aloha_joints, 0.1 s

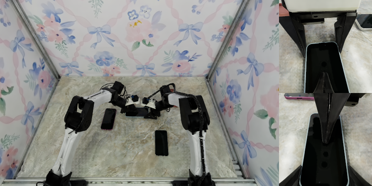R joints 12 132 88 -30 -48 -71, 425 -88 13, 1 77 -64, 100 -2 0, 74. L joints -23 144 110 -37 52 66, 430 -25 24, -14 -80 -58, -99 15 2, 0. Camera -114 -45 872, 63 0 -78, 0 -100 0
[-0.407, 2.507, 1.917, -0.645, 0.901, 1.146, 0.00, 0.212, 2.307, 1.531, -0.531, -0.842, -1.232, 0.79]

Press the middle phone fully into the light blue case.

[-0.403, 2.444, 1.956, -0.783, 0.845, 1.165, 0.26, 0.212, 2.307, 1.530, -0.530, -0.842, -1.232, 0.72]
